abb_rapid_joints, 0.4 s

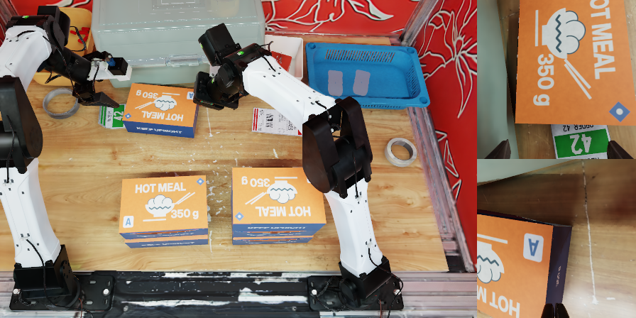R joints 35 128 111 -47 -11 39, 426 30 92, 25 39 -88, 2 -92 -40, 0. L joints 5 127 108 -66 37 102, 453 239 96, 11 -58 -80, -97 9 -20, 70. Camera -128 -16 852, 47 -4 -88, -1 -100 5
T_ROB_R: MoveAbsJ [34.8,128.4,111.3,-47.3,-10.6,39.1], vmax, fine, tool0;
T_ROB_R: g_MoveTo 0.0;
T_ROB_L: MoveAbsJ [4.8,126.6,107.6,-65.9,36.6,102.3], vmax, fine, tool0;
T_ROB_L: g_MoveTo 70.3;

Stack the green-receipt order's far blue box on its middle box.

T_ROB_R: MoveAbsJ [34.7,128.5,111.8,-47.6,-9.2,38.8], vmax, fine, tool0;
T_ROB_L: MoveAbsJ [5.0,126.6,107.1,-67.1,35.5,102.1], vmax, fine, tool0;
